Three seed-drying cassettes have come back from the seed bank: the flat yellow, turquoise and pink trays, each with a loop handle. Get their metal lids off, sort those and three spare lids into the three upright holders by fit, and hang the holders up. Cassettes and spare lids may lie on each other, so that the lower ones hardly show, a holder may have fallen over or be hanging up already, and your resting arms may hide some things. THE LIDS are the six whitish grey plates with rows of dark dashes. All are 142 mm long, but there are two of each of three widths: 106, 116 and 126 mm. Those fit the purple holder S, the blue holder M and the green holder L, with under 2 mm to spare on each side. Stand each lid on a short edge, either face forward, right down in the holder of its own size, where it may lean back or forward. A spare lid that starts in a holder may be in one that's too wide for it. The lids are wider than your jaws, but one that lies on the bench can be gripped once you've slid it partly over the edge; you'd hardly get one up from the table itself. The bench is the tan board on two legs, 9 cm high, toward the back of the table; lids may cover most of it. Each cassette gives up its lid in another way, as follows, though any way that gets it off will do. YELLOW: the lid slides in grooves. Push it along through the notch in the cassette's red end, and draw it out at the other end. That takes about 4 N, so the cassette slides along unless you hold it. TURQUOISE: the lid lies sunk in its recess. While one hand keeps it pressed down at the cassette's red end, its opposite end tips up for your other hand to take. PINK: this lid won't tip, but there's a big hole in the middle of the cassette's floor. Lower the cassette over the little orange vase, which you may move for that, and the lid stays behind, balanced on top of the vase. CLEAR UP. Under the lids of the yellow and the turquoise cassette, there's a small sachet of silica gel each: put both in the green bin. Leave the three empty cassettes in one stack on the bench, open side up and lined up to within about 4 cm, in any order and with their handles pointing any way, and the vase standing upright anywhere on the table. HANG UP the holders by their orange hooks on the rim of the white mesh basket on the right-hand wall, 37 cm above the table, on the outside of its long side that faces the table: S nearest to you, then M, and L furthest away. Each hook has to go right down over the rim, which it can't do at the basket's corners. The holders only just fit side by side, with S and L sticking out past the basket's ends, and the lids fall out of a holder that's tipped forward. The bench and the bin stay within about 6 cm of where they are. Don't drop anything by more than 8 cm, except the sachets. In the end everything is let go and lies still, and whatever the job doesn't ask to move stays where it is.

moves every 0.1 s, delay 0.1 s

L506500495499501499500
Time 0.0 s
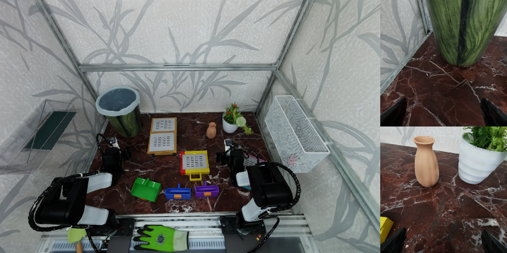C550 R553706375491542590599493513091 L397698372466540585594505535092

L512500489498501498500
L523499480497504498500
L530499474496505498500
L526501474495504498500
L524504472493504498460
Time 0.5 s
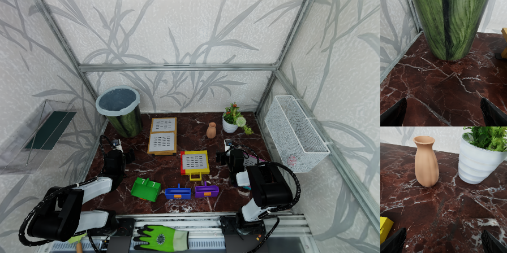C550 R553706375491542590599493513091 L406696367474542587596504527092

L524507470492503499460
L523508470492504499461
L523509468492504499481
L521510466491504500491
L520509468491504500500
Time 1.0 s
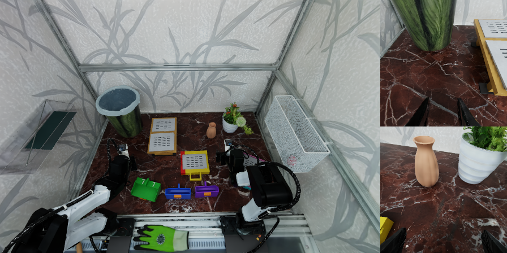C550 R553706375491542590599493513091 L419695357486547587599501515034

L519510467491504500500
L519510465491504500500
L518509467492504500500
L517508466492505500500
L515508465492505501500
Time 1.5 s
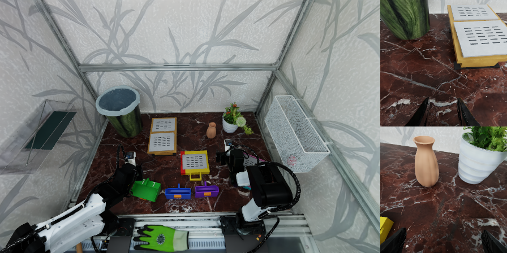C550 R553706375491542590599493513091 L432696345501553585600498500034

L514506467493505501500
L510507468493505502500
L506507471494505502500
L503506474495504503500
L501506478496504503500
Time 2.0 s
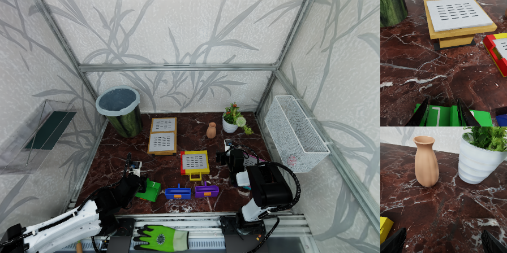C550 R553706375491542590599493513091 L441698332515559579599496485034

L497506485497501504500
L495505488498500504500
L494506490498500504500
L493505491499501504500
L493505492499500504500
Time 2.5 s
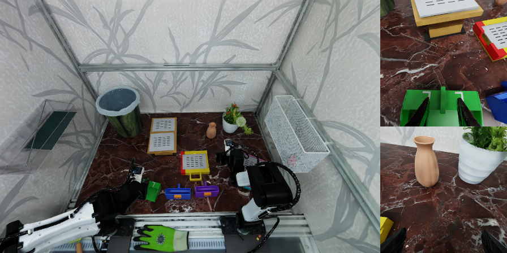C550 R553706375491542590599493513091 L444700325520563575597495478034

L493507492499501505500
L493509491499501505500
L492509492499501505500
L492507494499500504500
L492505497500499504500
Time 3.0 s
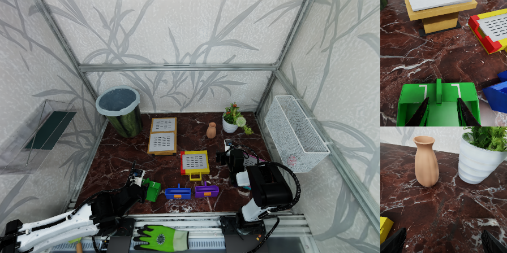C550 R553706375491542590599493513091 L444701322523564573596496473034

L493504499500498504500
L493504499500498504500
L493504500500498504500
L493504500500498504500
L493503500500498503500
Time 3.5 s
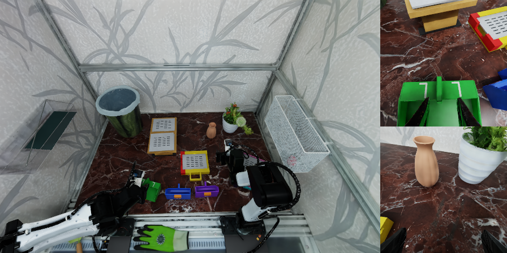C550 R553706375491542590599493513091 L444702321523565572596497473034

L494503500501498503500
L496502500
L498501500
hold
hold
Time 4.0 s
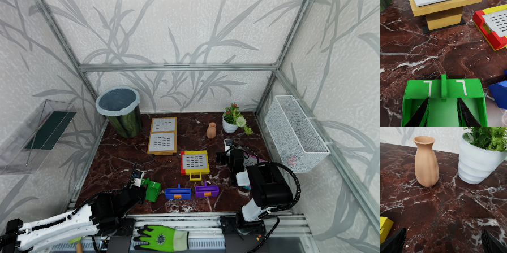C550 R553706375491542590599493513091 L442702321520565573597500474034

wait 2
L504503502499503500500
L506506504498505500500
L509511510499505499500
L513513516499505497500
L514510517501503496500
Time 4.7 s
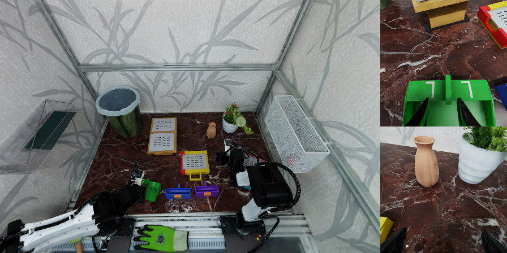C550 R553706375491542590599493513091 L441705323517566573597502475034

L515503517502502494500
L516495512503503492500
L512494507502503493500
L511493503502504494466
L510494502502504495466
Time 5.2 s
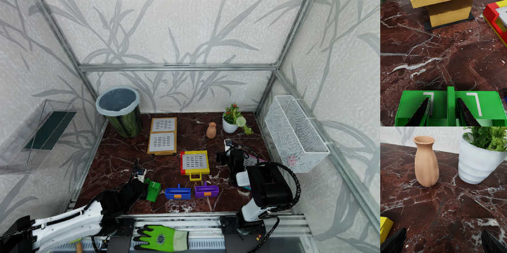C550 R553706375491542590599493513091 L442709327516567573597501477024

L508495502501503496486
L508495502501503497493
L507495502501502497492
L506495502501502497492
L504490502
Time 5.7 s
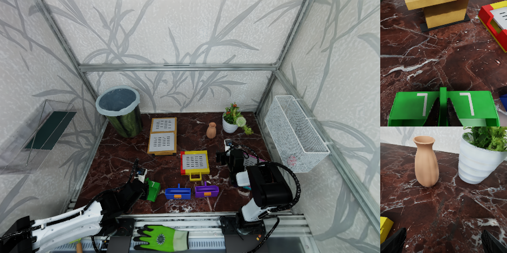C550 R553706375491542590599493513091 L443709327519566572597500474008

L502486502
L502476501500500499492
L502465500498500500492
L503463499493500500492
L501470497488499501492
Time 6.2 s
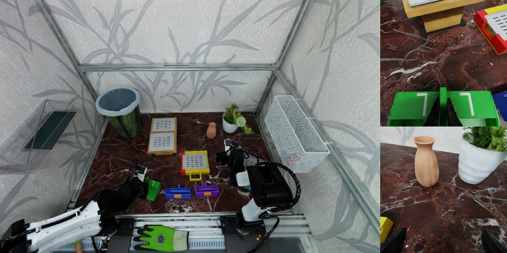C550 R553706375491542590599493513091 L445703327522566572596498473008

L496486493481498504492
L493498490475497506492
L493503488472496506492
L495502487472495505492
L499501486473496504492
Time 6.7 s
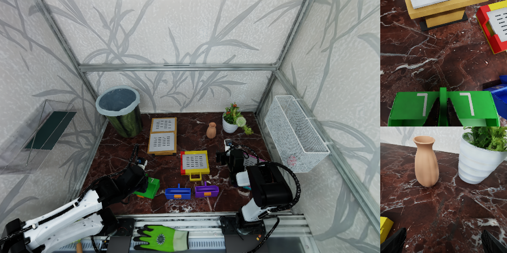C550 R553706375491542590599493513091 L444698328516582556597496477008

L500501485472496504492
L501501484472495504492
L501501484472495504492
L501503482472495504492
L501504481471495504492
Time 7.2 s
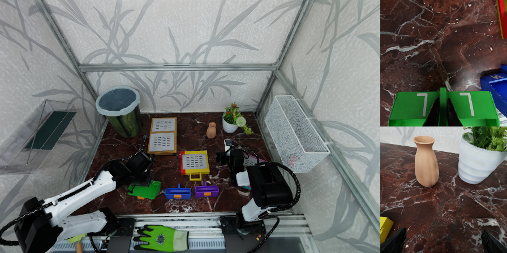C550 R553706375491542590599493513091 L446699326510596527598495482008

L501505481471495504492
L501506480470494505492
L501507479470494505492
L502508478469494505492
L501509478469494505492
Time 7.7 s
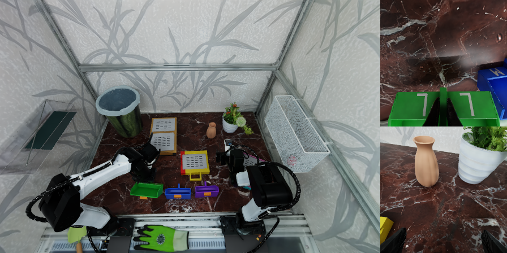C550 R553706375491542590599493513091 L449704326506600498599494489008

L501509477469494505492
L499503478475496505492
L498501478477496505492
L496498478478497505492
L496499479478496506492
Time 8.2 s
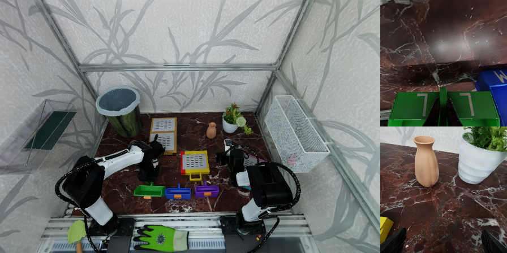C550 R553706375491542590599493513091 L452710325505597475600494495008

L494499479479497506492
L494497479480497506492
L493496480480497507492
L493497480480496507492
L493494480482497506492
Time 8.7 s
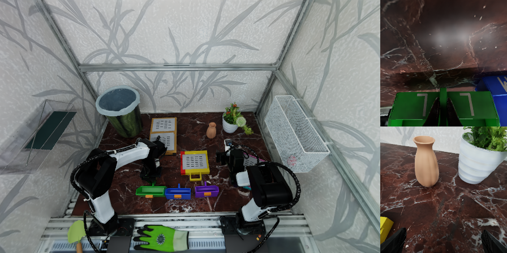C550 R553706375491542590599493513091 L453714325503593463600496498008

L492491478485498506492
L492487479487498505492
L492487479487498505492
L492487479487498505492
L492487479488498505492
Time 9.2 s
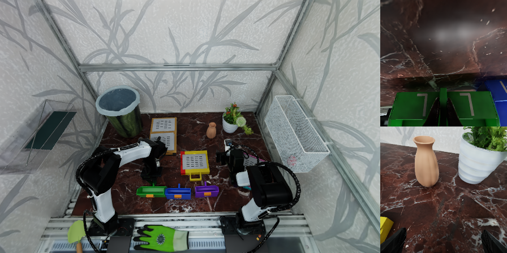C550 R553706375491542590599493513091 L453715325503591459600496499008

L492489480488499505492
L491491481489499505492
L492492483491499505492
L492494486493499505492
L493495490495500504492
